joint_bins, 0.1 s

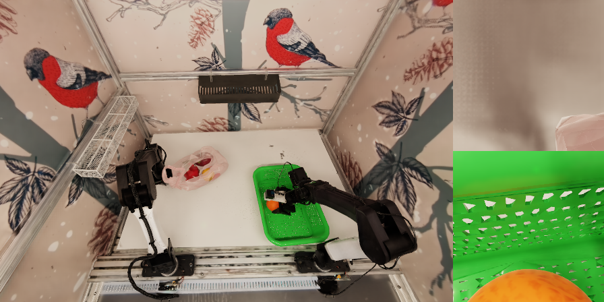R joints 15 82 38 -29 -30 -66, 229 -151 56, 9 55 -83, 100 -8 6, 68. L joints 13 120 83 -53 2 -4, 374 386 24, 0 -1 -100, 30 -95 1, 6. Camera -110 65 880, 63 0 -78, -2 -100 -2

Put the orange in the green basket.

128 129 126 131 128 128 76 128 128 128 128 128 128 0
